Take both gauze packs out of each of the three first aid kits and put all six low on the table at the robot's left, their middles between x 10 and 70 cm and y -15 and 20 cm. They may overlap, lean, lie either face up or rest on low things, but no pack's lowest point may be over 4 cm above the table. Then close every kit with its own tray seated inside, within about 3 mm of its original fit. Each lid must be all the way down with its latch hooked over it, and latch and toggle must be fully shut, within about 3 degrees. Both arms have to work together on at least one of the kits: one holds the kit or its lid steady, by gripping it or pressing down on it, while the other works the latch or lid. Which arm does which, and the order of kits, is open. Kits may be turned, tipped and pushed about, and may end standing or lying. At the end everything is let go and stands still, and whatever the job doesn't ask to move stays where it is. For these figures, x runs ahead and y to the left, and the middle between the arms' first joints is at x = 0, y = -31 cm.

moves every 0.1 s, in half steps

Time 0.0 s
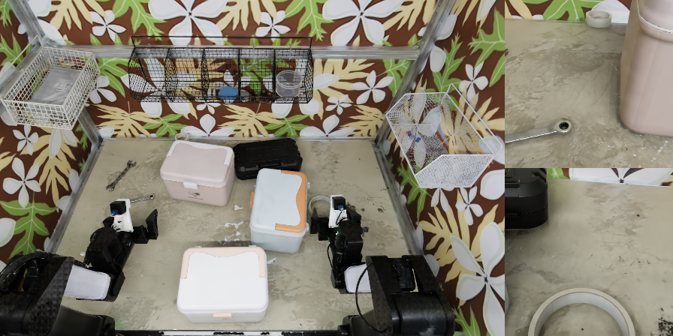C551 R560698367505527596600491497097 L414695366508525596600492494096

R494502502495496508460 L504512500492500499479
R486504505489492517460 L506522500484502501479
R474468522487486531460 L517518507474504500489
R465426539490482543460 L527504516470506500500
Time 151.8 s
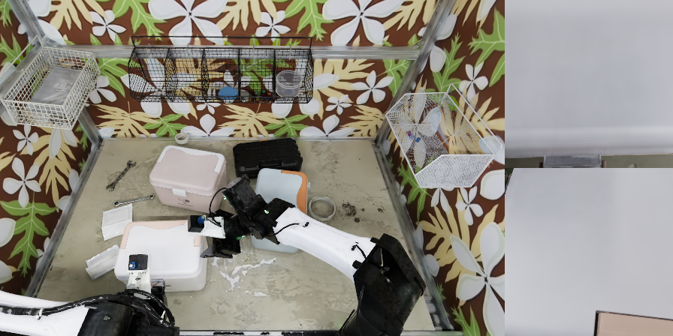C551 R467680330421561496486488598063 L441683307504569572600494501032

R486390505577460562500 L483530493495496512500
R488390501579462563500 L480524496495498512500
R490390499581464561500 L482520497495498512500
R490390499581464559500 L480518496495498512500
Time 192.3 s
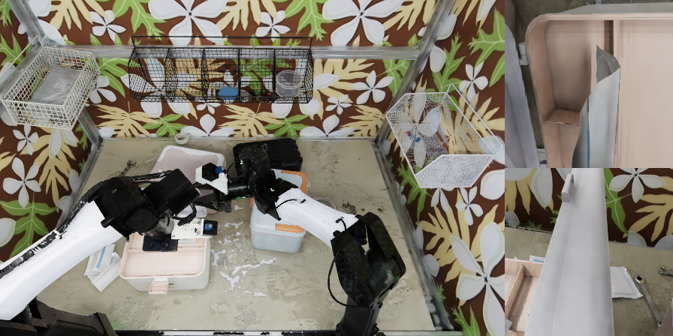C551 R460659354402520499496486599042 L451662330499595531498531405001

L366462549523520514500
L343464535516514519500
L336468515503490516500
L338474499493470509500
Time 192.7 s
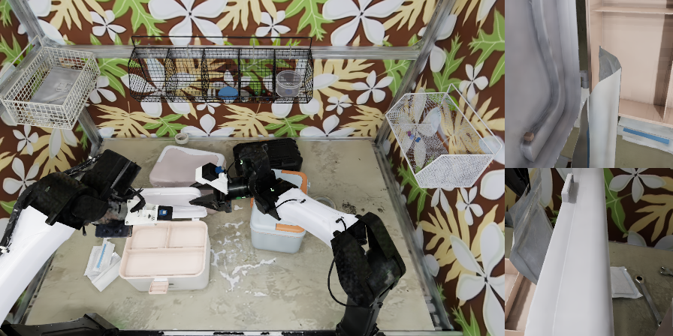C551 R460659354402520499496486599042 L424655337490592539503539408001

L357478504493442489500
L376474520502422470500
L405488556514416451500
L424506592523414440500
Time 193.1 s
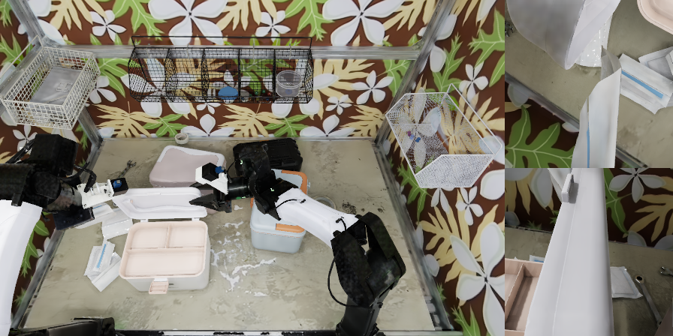C551 R460659354402520499496486599042 L400652340484593533547537420001

L436550615525428442500
L442576626526442448500
L436612601515456463500
L429632579502462476500
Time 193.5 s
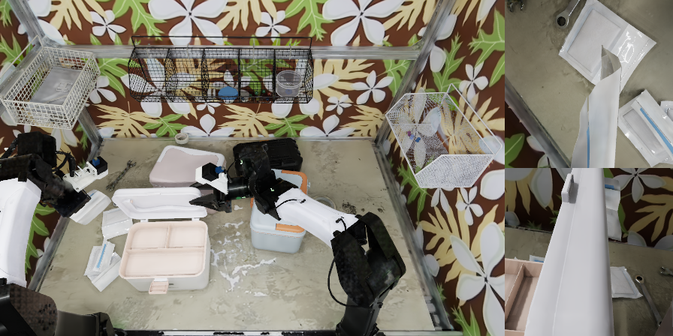C551 R460659354402520499496486599042 L388667354492594532577526442001

L429628554497464488500
L433618539496466496500
L456600526502474500500
L472590520506482502500
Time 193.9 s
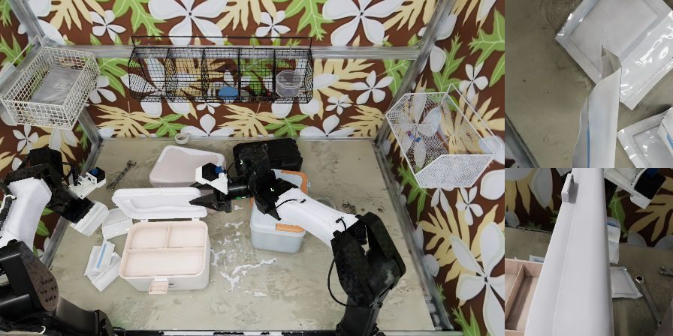C551 R460659354402520499496486599042 L379687357491597523586519454001

L495584510508490503500
L507582507508494501500
L518576501508496501500
L526570498508498501500
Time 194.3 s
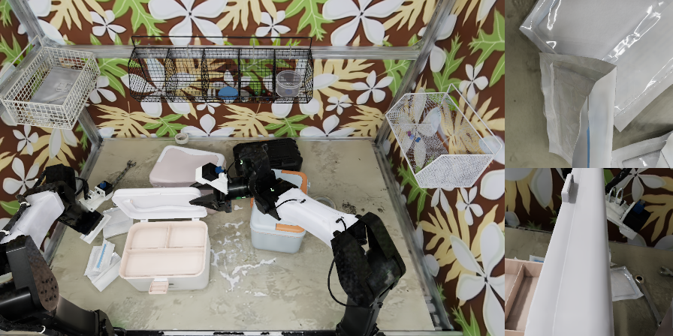C551 R460659354402520499496486599042 L381701355490597521588519456001

L528562496508498501500
L529554494508498501500
L520534496508500501500
L514522495506500498500
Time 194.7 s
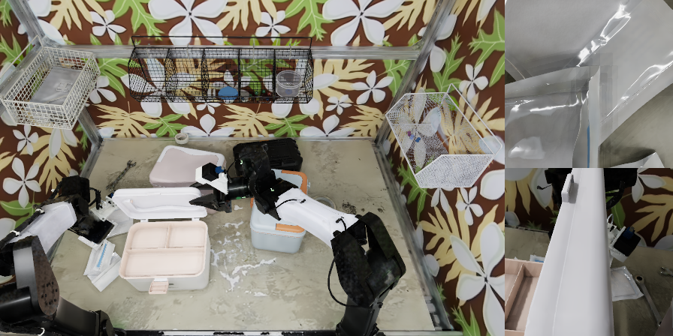C551 R460659354402520499496486599042 L384708353488597522588521456001

L513520493502500494540
L515520493500500494540
L512514495498502494524
L510510499
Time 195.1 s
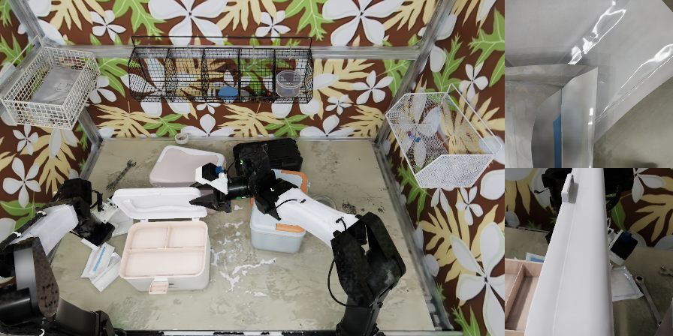C551 R460659354402520499496486599042 L385709352488597522588521457041

L508508501
L508508501
L508508499
L506508498
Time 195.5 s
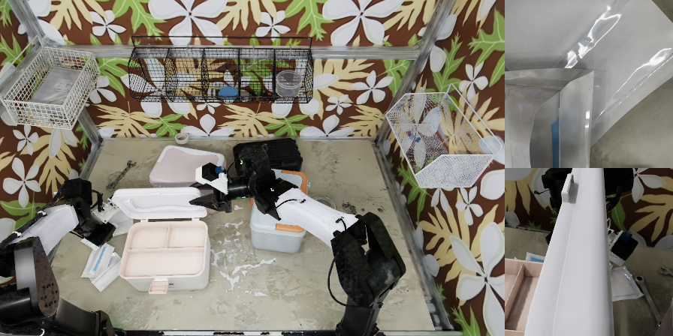C551 R460659354402520499496486599042 L386710352489597522588520456041

L504506498
hold
hold
hold
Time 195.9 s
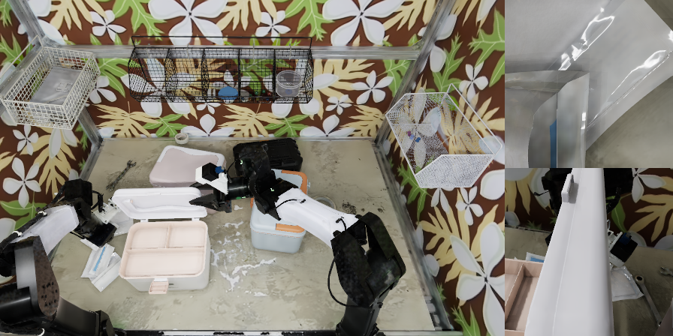C551 R460659354402520499496486599042 L386711352490597523588519456041

hold
R504500496510498501500
R509498493522496502500
R514500481538494501500
R519500469550494502500
R513500459562492503500
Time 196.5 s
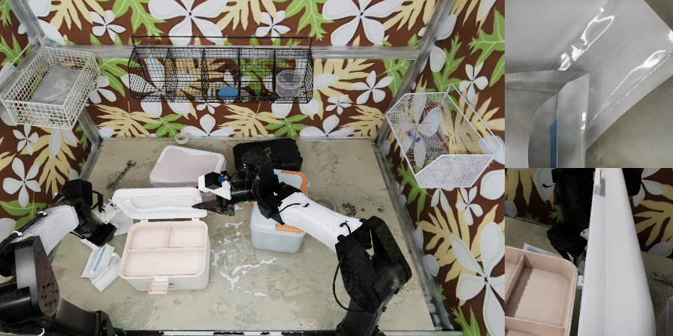C551 R462660351402519500494471596042 L386711352490597523588519456041

R508502454570490504500
R500510448576488502500 L501488488496498500500
R495518439580486503500 L502474476490498499500
R493528437584486501500 L505436464486496501500
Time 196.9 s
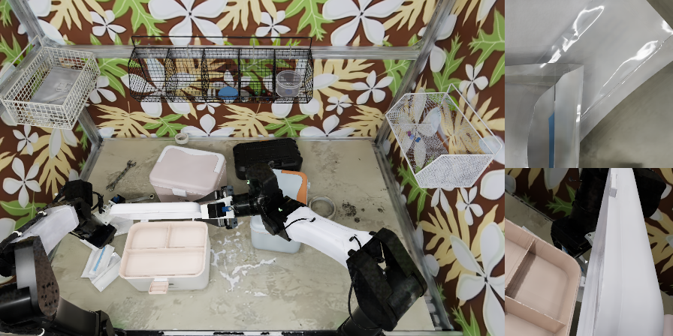C551 R463661343402518500489440580042 L387711350492598518588516456041

R495532441586486503500 L505396462487494507500
R496538448586486503500 L516356455493490517500
R498540454584488503500 L527340438492486525500
R497542462578488502500 L543338421496484526500
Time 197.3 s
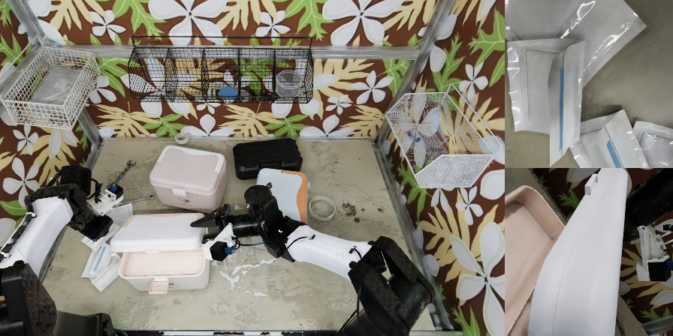C551 R462669333402519497482416551042 L392690347485597519587522456041

R497538466576490504500 L547340410500480524500
R498534476564490505500 L554346404511482515500
R498534480554492502500 L558348402521484510500
R503526486536492501500 L563372395530492500500
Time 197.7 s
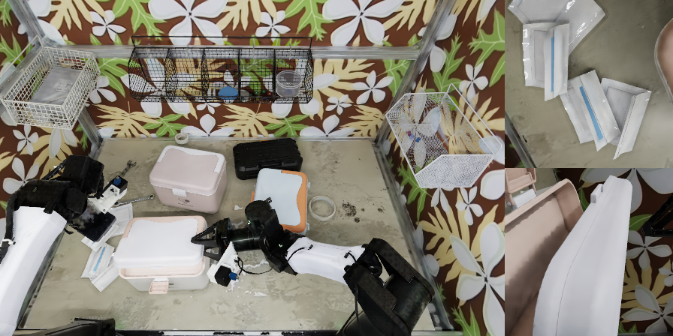C551 R463675328402519497481405525042 L405666336481594528585530458041

R507524489522494500500 L565396387537502493500
R519516491512496499500 L564448383531518488500
R531510492504496498500 L563484387527530488500
R541502493500498498500 L560532399510542495500
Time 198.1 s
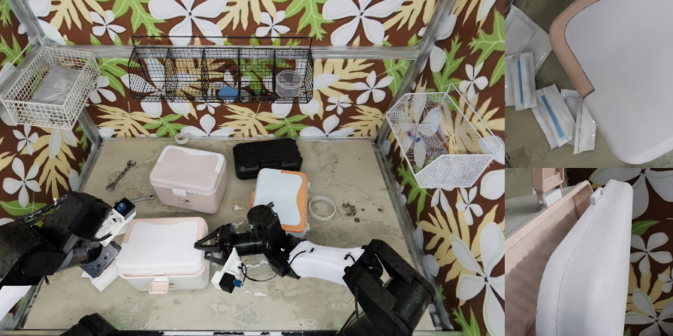C551 R465677326402520497479404519042 L421657317498589546576532444041

R548496496496500498500 L559560411500546502500
R542494499481506492500 L558572428495544514500
R534496503467514487500 L561572435498542520500
R512498505436528475500 L560570449514538527500
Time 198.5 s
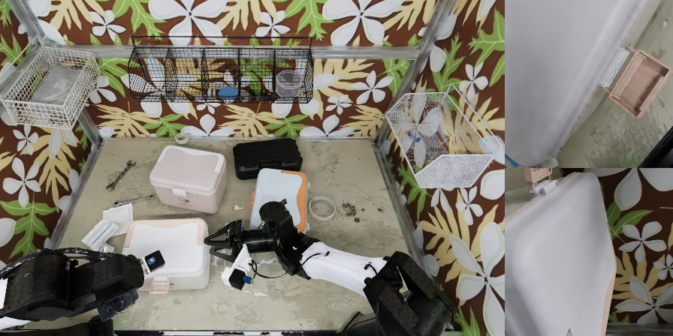C551 R471674327402521500479406525042 L434671302507592540546532417041

R493496513414540467500 L563574461527536532500
R468496521397554460500 L554582482550534532460
R455510516385564455500 L548584500564534527460
R453530516380576450500 L529566514563528517481
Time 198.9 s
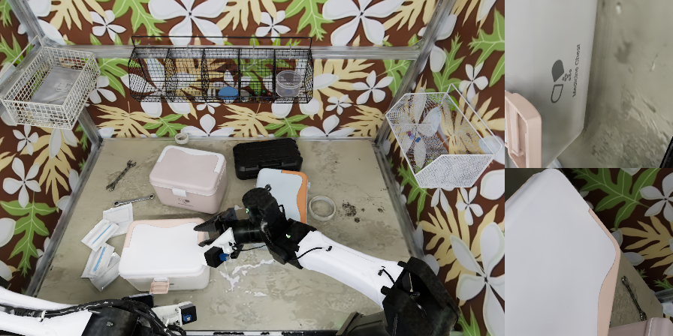C551 R464665330407534509479427565042 L442689294495584555510555417000

R456550523376584446500 L518544524556522507500
R460552523384596448460 L512514525539512495500
R464542523394606451460 L506498521525506494500
R461530515411606459482 L507486517515502493500
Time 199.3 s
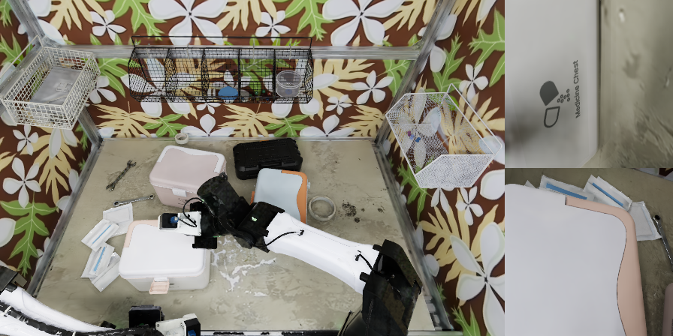C551 R453664333421558519503472596000 L442695296496575566501567425000

R457524513423606464500 L503484514512502495500
R461524511442588473500 L501484514512502495500
R467524509455570480500 L501484514512500497500
R485526507473544484500 L499484514512500497500
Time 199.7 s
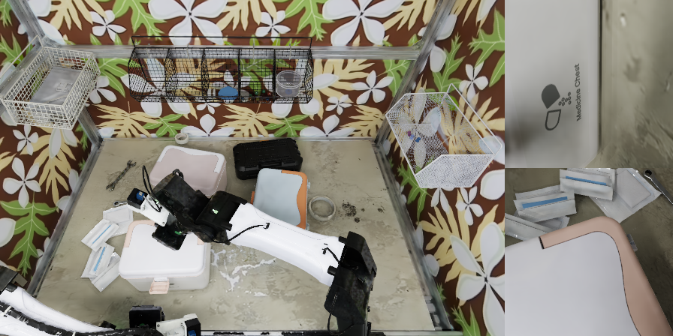C551 R442661333434570529537496593000 L443695296497574567502567426000

R491520507485526489500 L499484514512500497500
R500522504493514491500 L499486512510500499500
R500524502495508492500 L497490510508500501500
R498524500497504492500 L496492506
